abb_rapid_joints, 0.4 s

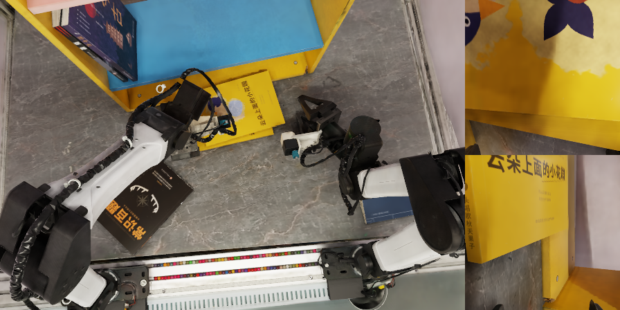R joints 5 108 21 66 -24 -89, 376 -200 49, 81 48 -34, 37 3 93, 58. L joints -35 112 74 -36 -14 50, 356 101 30, 32 5 -95, -94 -10 -32, 89. Camera 142 -7 756, 18 -1 -98, -9 -100 0
T_ROB_R: MoveAbsJ [5.1,108.1,20.6,65.7,-24.3,-89.3], vmax, fine, tool0;
T_ROB_R: g_MoveTo 58.4;
T_ROB_L: MoveAbsJ [-35.0,112.5,73.6,-36.4,-13.6,50.3], vmax, fine, tool0;
T_ROB_L: g_MoveTo 89.4;

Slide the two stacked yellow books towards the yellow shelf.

T_ROB_R: MoveAbsJ [11.8,109.5,22.2,65.7,-20.9,-87.9], vmax, fine, tool0;
T_ROB_L: MoveAbsJ [-35.0,112.5,73.6,-36.4,-13.7,50.0], vmax, fine, tool0;
T_ROB_L: g_MoveTo 89.5;
